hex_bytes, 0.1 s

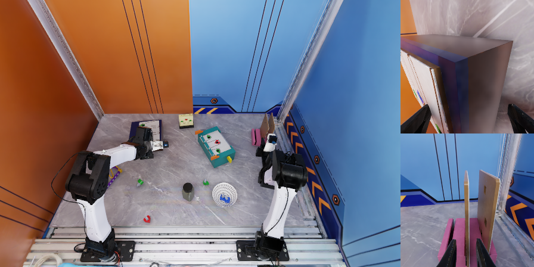R 348 785 627, 12 1 99, 99 0 -12, 23. L -283 821 626, -9 72 69, 6 69 -72, 91. Camera 879, 0 76 65, 100 0 0

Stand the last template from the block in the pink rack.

805800800800800800BD77FB7F87FD800800800002
